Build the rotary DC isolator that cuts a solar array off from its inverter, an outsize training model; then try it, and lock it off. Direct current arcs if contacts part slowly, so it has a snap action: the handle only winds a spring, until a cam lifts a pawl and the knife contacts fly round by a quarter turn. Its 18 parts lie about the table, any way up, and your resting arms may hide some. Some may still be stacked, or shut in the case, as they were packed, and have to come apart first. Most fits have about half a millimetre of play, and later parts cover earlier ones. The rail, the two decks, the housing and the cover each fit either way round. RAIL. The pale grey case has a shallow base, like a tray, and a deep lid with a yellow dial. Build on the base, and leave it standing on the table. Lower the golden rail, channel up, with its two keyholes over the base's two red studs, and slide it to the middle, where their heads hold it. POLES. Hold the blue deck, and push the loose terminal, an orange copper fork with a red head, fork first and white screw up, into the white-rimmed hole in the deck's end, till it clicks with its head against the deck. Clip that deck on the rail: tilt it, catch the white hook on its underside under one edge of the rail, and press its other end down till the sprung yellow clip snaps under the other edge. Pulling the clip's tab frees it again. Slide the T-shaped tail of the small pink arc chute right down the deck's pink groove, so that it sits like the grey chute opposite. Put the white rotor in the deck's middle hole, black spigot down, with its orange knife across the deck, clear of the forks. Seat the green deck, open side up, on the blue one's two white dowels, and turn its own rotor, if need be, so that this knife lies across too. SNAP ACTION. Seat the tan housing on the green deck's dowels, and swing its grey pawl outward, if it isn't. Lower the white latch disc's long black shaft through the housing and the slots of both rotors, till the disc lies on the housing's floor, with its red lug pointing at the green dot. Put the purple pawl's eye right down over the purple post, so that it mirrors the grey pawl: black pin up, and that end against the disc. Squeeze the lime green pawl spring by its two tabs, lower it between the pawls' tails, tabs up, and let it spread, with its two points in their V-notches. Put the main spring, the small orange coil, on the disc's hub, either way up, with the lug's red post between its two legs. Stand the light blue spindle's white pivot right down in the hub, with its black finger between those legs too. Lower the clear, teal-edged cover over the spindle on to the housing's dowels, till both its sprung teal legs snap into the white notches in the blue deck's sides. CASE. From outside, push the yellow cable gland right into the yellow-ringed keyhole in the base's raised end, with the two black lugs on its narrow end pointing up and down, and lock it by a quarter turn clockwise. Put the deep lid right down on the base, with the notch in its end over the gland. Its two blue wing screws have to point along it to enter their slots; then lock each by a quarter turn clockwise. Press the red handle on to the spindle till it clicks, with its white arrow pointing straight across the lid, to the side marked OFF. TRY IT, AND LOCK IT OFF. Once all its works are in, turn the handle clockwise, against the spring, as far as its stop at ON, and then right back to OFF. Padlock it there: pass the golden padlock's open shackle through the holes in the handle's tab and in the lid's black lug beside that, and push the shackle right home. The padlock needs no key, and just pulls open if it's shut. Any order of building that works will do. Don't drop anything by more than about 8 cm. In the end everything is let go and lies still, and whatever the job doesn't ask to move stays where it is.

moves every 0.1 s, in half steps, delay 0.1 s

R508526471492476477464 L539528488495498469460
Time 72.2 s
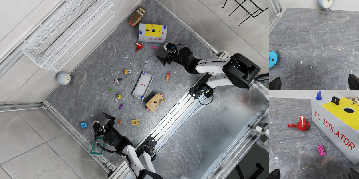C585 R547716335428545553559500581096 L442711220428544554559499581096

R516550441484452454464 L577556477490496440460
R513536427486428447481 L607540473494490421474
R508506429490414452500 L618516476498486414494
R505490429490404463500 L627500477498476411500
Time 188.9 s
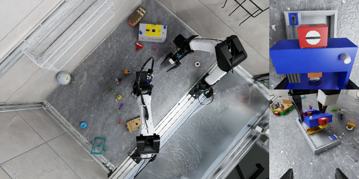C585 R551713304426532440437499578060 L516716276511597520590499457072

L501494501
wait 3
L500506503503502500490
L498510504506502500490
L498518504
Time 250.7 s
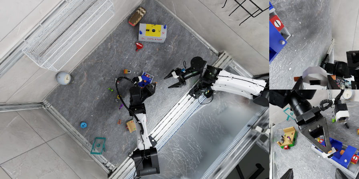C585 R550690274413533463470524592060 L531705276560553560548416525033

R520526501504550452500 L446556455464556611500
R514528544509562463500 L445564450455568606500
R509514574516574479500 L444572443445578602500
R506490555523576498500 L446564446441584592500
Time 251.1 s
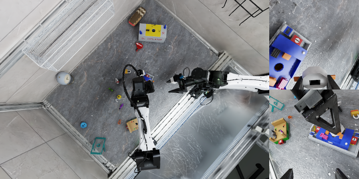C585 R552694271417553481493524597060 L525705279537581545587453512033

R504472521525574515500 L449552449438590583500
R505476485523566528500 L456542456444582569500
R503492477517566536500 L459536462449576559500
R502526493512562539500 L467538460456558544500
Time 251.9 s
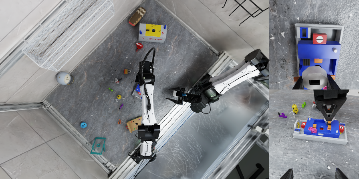C585 R555709260413543523525500597060 L517714283504600509593500462033

R504532510505520526500 L494528459479508509500
R497496508496516525500 L495524463480506508500
R495482510494514522500 L497524465481504507500
R495476510492512518500 L497522465480504505500
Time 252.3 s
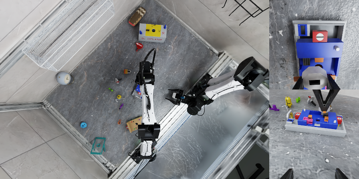C585 R556718260412537530530495595060 L516715282503600507592501460033

R500484511497512511500 L497522465480504505500
R504492513500510508500 L498520469483504505500
R504494513501510507500 L499516476487502504500
R503496511501506504500 L499510484491502503500
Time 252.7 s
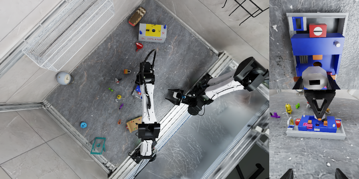C585 R556716261411534531533499594060 L516717279501600502591500459033

R503498509 L497504491
R503500506
R501500504
hold
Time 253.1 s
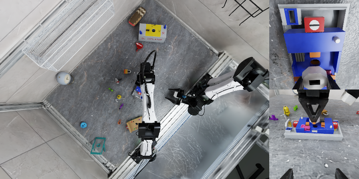C585 R556715262411532533535499594060 L516718277500600498591500458033

hold
hold
hold
hold
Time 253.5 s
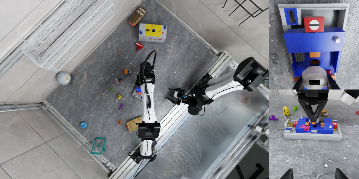C585 R556715262411532533535500594060 L516718277500600498591500458033

hold
L501502504
L503504506
L504506504
L504508504
L504508504
L504512504
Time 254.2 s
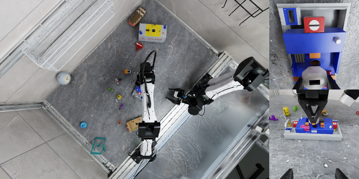C585 R556715262411532533535500594060 L516719277500600498591499458033

L506510503
L504506504
L504504504
L504504504
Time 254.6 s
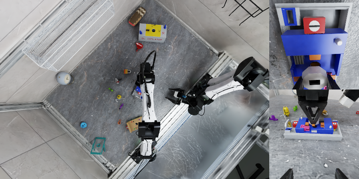C585 R556715262411532533535500594060 L516720277500600498591499458033

L504504504
L504502502
L504502502
hold
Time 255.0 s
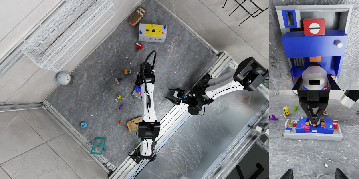C585 R556715262411532533535500594060 L516720278500600498591500458033

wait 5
L501502501
L501504501
L501508501
L501512501501502499500
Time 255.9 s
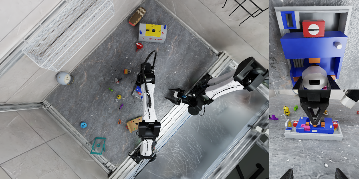C585 R556715262411532533535500594060 L516720278500600499591500458033

L503514500
L501516499
L501512501
L500506500
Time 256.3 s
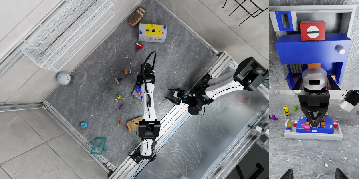C585 R556715262411532533535500594060 L517723278500600499591500458033

hold
hold
hold
L500502500500500500514
L500502500500500500506
